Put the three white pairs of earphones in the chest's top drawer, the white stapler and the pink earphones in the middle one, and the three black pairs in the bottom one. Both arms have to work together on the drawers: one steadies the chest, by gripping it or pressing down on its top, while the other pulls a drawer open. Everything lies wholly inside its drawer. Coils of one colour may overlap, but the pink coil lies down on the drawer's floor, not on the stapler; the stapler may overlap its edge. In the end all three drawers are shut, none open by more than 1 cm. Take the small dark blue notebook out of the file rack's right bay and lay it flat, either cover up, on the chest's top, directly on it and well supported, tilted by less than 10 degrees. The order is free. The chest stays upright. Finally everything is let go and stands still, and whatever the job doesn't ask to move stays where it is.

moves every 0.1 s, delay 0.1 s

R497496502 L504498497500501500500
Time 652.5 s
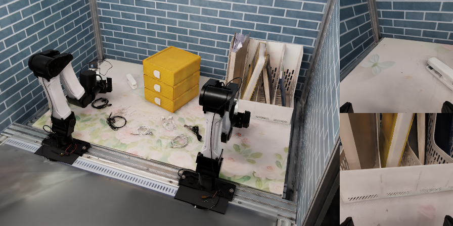C537 R570709527546523586589492454090 L412705586504517598600502495090

R494492505500499500500 L508497494500502500500
R487481512501498499500 L518492487499505500500
R482469518502497499500 L526487480499507500500
R479462522501496499500 L530485476498508501500
R479464520499497500500 L529489475497507501500
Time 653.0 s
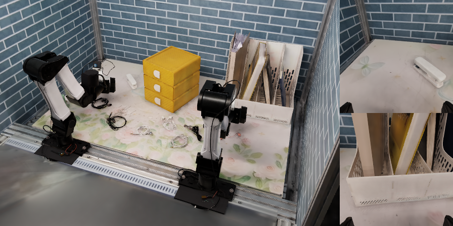C537 R565704531542522588591492458090 L420702581513516598599502487090

R480471518496498501500 L527494476495506502500
R479476516494498501491 L528493477495506502493
R479476515493497502491 L528489478495506502493
R479473515493497502495 L529486478496506501495
R486480510495498501500 L518489486497503501500
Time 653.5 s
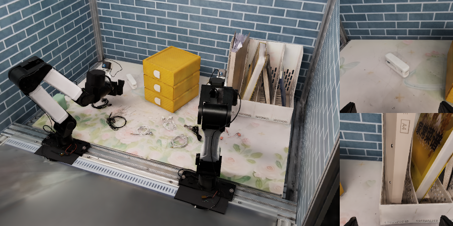C537 R555690540535523591593491466082 L434698570528521594596503471083

R485480510494497501479 L518490486497502501493
R482480510493496502479 L521489484497503501493
R476469515493495502488 L529483479497506500500
R482472512496496501500 L521482485499504499500
R482477510494496502478 L519483486498503499492
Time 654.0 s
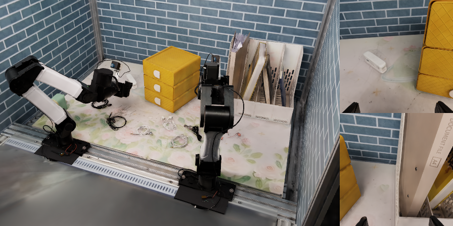C537 R547679546528528592596491473061 L446695562538526589591504460076

R481484511491495502478 L522484484498504499492
R474478516490493503488 L530480480497506499500
R480483512493494502500 L522483486498504499500
R478488511491493503478 L523486488498504500495
R476492511488492503478 L525489488497505501495
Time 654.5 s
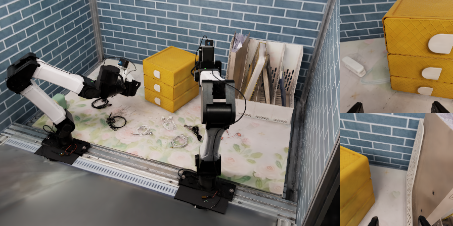C537 R541669552522534591598491480035 L456690554547528584587503450067

R470486517487490504488 L533485485496507501500
R466484518487489504482 L538481485496510500500
R465488517486488504482 L541481486495511500500
R469496513485490504495 L536486488495511500500
R467502515483489504500 L524491491496508500500
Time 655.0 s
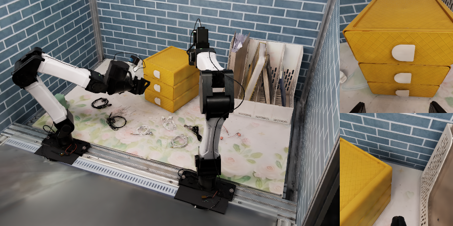C537 R530661561510546588599492492000 L469686549555533576580503441064

R466504516482489504500 L511495495498504499500
R471505512486490503500 L505496497
R473508509486491503500 L504494498
R476510506487492503500 L504494499
R477506510489492503500 L504494499
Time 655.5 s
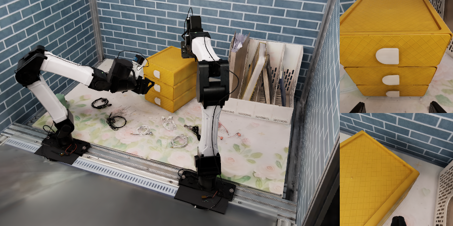C537 R520661568499560580600495505000 L473685548559535573578502437064

R480506506491494502500 L504494499
R483507503492494502500 L503494499
R485505503493495501500 L502496500
R486503504494495501500
R486503504495496501500
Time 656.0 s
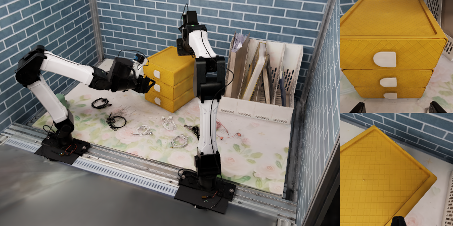C537 R515663572494567574599498511000 L474684547559534573577501437064

R486504503495496501500
R487504503495496501500
R487503504495496501500
R490503502496497501500
R491503499497497501500
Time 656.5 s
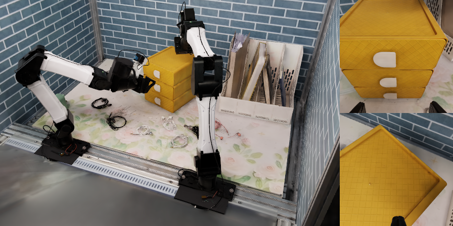C537 R513663575491570571599499513000 L474684547559534573577501437064

R493503497498497500500
R493501498
R494501499
R494501499
R495500499
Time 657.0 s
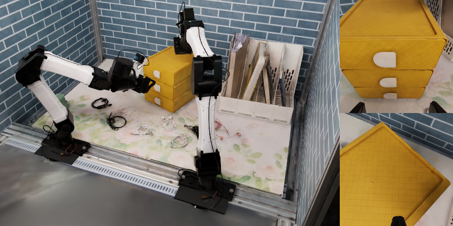C537 R512664575491571569599499514000 L474684547559534573577501437064

R496500500
hold
hold
hold
hold
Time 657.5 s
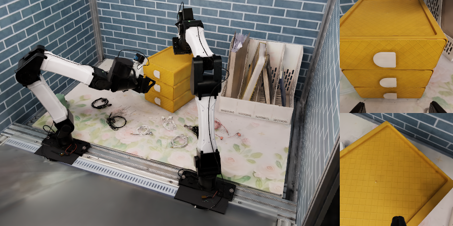C537 R510664575489572569599499516000 L474684547559534573577501436064

hold
R499503504 L501501504
R497507507 L501502508
R494515511 L504504517
R492521515501499501500 L506504526
R493523514 L511501532
R495525512 L515499533502502498500
R497517509 L513494522502503497500
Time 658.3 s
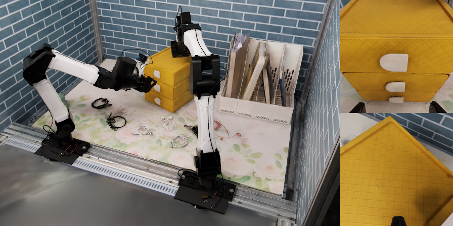C537 R508670577488573568598500517000 L475688555557538573579501438064

R498511507 L514492518503503497500
R498509505 L515491515503503497500
R499508503 L513492514503503497500
R499507502 L510493514502502498500
R499504502 L509493512502501498500
